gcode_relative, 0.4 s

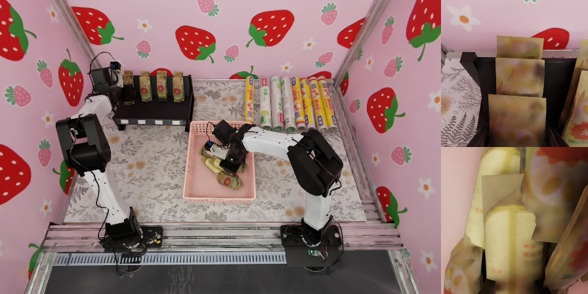R 253 -31 34, 6 16 -99, 87 -50 -3, 31. L 569 398 139, 80 -2 -60, -3 -100 -1, 52. Camera -167 -3 889, 51 1 -86, -1 -100 -1

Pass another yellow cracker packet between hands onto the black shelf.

T1 G91 G1 X-9.2 Y10.0 Z47.6 A3.9 B0.6 C0.9 S29.2
T2 G91 G1 X-33.3 Y-4.6 Z25.7 A-0.5 B0.4 C-1.1 S63.9
